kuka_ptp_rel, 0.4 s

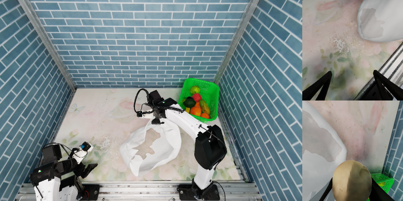R joints 33 102 87 -51 7 -60, 367 -90 147, 39 12 -91, 92 1 39, 58. L joints 24 27 29 -71 37 58, 134 252 112, 50 -44 -74, -66 -75 0, 94. Camera -115 -55 880, 64 -1 -77, 0 -100 1

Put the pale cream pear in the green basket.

R: PTP_REL {A1 -13.43, A2 3.25, A3 2.56, A4 7.20, A5 -1.00, A6 -6.28}
R: GRIP(17.1)
L: GRIP(94.2)
